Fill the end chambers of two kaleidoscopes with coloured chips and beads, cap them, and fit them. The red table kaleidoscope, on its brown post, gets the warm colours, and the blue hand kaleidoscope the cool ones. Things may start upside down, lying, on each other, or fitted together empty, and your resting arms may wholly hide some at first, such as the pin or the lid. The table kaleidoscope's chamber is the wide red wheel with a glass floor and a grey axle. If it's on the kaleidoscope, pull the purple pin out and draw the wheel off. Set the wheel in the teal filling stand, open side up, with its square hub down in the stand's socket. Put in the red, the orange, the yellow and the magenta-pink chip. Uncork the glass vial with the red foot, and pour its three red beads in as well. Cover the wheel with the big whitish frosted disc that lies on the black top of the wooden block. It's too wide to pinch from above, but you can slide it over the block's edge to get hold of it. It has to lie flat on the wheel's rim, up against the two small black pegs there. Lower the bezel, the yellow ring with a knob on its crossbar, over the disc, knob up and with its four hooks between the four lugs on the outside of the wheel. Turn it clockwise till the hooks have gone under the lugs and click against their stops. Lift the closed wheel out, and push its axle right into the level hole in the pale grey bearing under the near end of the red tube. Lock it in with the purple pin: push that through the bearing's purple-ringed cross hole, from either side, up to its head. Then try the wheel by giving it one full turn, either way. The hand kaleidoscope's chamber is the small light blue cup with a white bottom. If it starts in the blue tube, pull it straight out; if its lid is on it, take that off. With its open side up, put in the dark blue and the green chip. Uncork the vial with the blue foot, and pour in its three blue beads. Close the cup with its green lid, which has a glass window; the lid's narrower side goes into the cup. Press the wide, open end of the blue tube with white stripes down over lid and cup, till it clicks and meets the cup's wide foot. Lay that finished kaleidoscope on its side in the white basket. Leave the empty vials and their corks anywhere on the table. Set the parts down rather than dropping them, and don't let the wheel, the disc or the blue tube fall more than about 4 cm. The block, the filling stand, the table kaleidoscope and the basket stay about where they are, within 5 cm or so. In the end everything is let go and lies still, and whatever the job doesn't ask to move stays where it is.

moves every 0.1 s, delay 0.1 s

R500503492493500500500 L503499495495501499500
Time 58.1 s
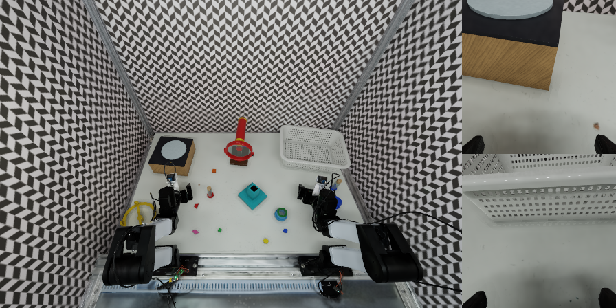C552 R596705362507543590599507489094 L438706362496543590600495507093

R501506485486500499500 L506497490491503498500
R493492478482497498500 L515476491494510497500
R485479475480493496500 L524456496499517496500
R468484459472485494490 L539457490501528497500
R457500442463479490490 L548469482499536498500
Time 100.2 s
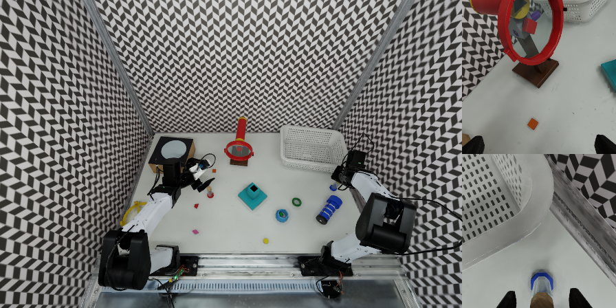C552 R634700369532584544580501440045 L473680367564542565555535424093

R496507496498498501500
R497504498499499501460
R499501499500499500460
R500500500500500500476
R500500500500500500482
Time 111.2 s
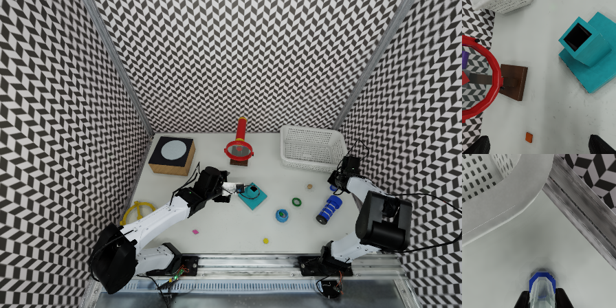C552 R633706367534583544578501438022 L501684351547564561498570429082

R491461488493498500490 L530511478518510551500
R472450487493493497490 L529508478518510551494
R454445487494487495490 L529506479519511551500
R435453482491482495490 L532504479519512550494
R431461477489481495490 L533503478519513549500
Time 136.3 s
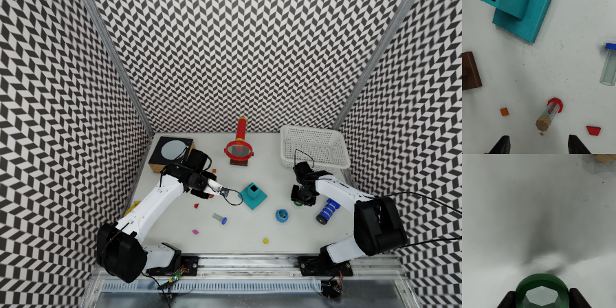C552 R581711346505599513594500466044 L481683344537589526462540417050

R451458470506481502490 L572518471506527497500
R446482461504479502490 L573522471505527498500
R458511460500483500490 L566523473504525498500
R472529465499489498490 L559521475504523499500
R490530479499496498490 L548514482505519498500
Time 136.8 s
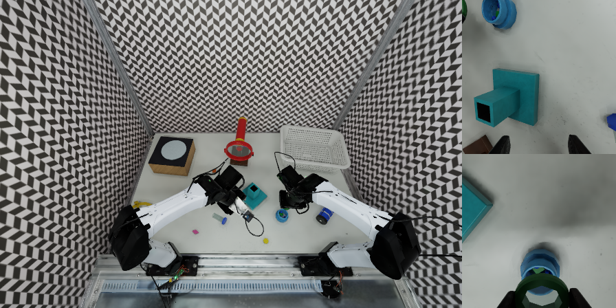C552 R561701334497598517600504496044 L510691331546588512434543438050

R498524492501501499490 L541507487505516497500
R499512502503502500490 L530501494505512496500
R499505504503502500490 L522500497504509497500
R499501504503502500490 L514500499503506498500
R500500502503501500490 L509500499502504498500
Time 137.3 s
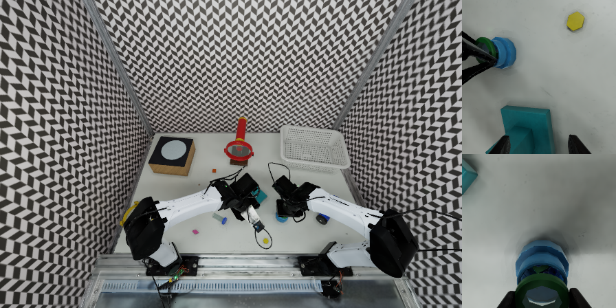C552 R559709330498599515600502498044 L522694326548587507425545452050

R500500501503501499490 L506499499502503498500
L505500499501502498500
L505500499
L504500499
L504500499
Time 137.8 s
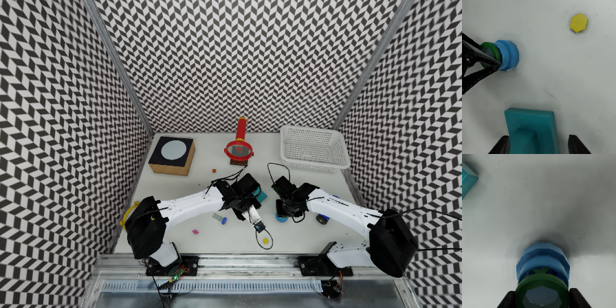C552 R560709330499599516600501497044 L523694326549587507425547453050

L502501498
L501502498
L500502498
L499502498
L499503498
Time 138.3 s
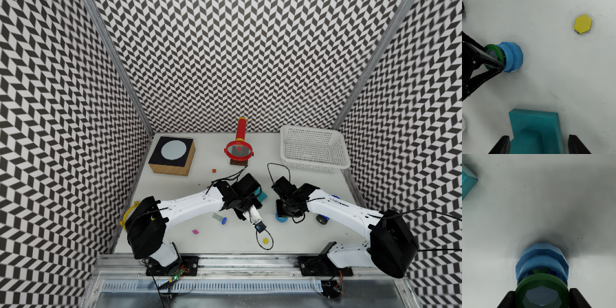C552 R560709330499598517600501497044 L524694326550586508425548454050

L499503498
L499503499
L499503499
L499502499
L498502499
L499501499
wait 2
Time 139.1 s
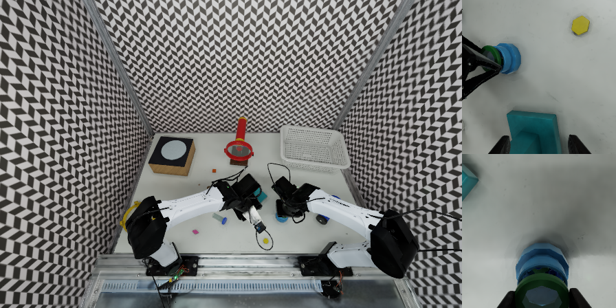C552 R560709330499598517600501497044 L524694326550586507425547454050

hold
R501501501
R501501503499500501490
R501501503
R501501502
R500501502
R499501503
R499503503
R499505502
R500507502
R501509500
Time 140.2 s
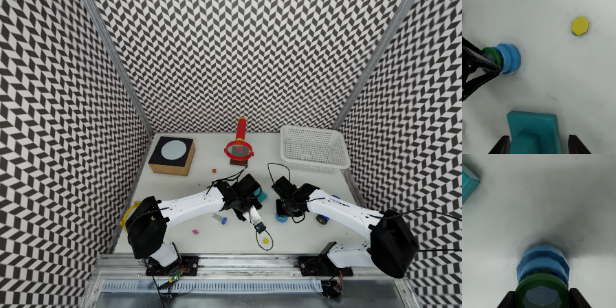C552 R559709331499598518600502497044 L524694326550586507425547454050

R501508500
R500506501
R500504502
R500504501
R500504501
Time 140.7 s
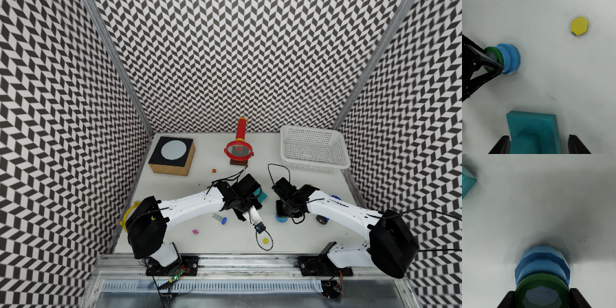C552 R559710331499598518600502497044 L524694326550587507425547454050

R500504501
R500503500
hold
hold
hold
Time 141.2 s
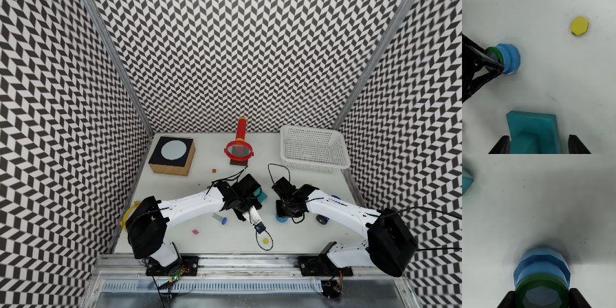C552 R560711331499598517600502497044 L524694326550587507425547454050

R500501500499500500524 L485498506499495502500
R500501500499500500524 L469497511497490503500
R500500500499500500522 L447492519496481503500
L430486526495473503500
R500498501 L422483527495470502500
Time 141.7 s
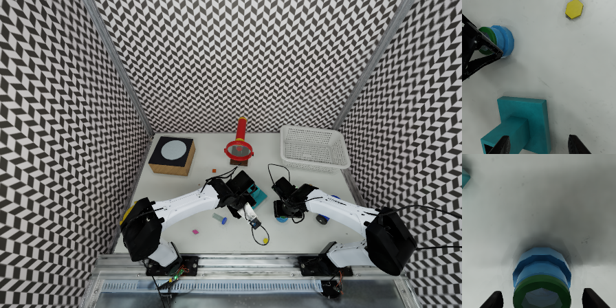C552 R560712330498599515600502497067 L512692331547588511431544442050

R500498502 L421484526494469503500
R499498502 L421488525493469503500
R499498502 L422489524493470503500
R503489496499500498500 L430489522494473502500
R507481490497500496500 L439485520495476501500
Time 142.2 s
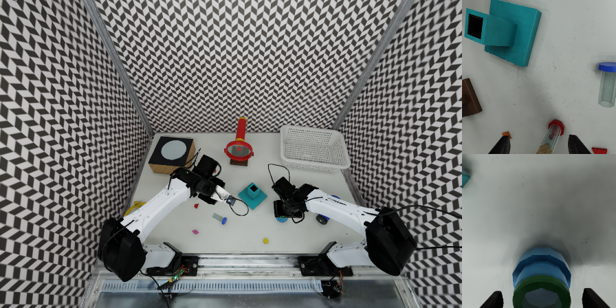C552 R560712331498599515600502497067 L484686343538590524458539418050

R508464497503501495500 L454483517498481500500
R509452505509503495500 L463484514499485499500
R525464503516510489500 L476490508499490499500
R541481496521517483500 L483492505499493499500
R558502487524524478506 L492494502499497499500
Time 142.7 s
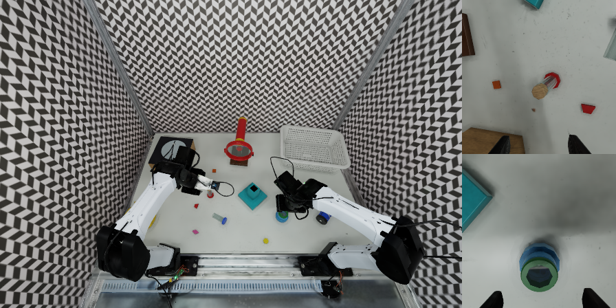C552 R563698332504596528600498492067 L466682350530591530479537409050

R567512485526529475506 L496496501
R568514488529532475506 L498497501
R566512491531533476500 L499498501
R560509493531530479500 L499498501
R555506494530528481500 L499498502
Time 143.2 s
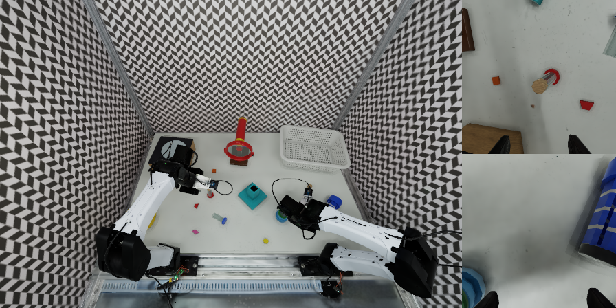C552 R585705324542579544588477457074 L465681350530591530480536409050

R545503496526523484500 L499498502
R538501496523519486500
R528498498518513490500
R521497498515509492500
R513496500511505495500
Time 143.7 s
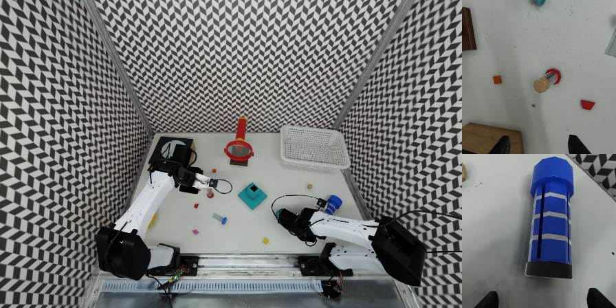C552 R597708322563562546571477434074 L465681350530591530481536409050

R510496500507503495500
R507495500505501495500
R507495500504500495500
R507495500503499495500
R507495500503499495500
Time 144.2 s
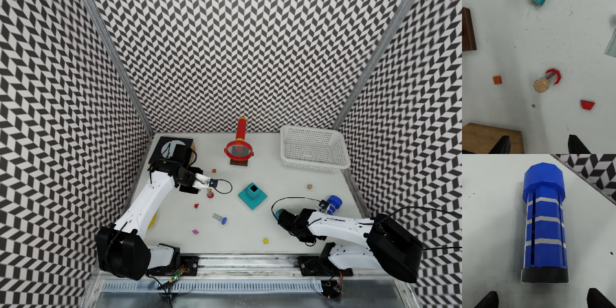C552 R598708322565559547569480430074 L465681350530591530481536409050

R506496499502499496500
R505497499501499497500
R503498499
R502499498
hold
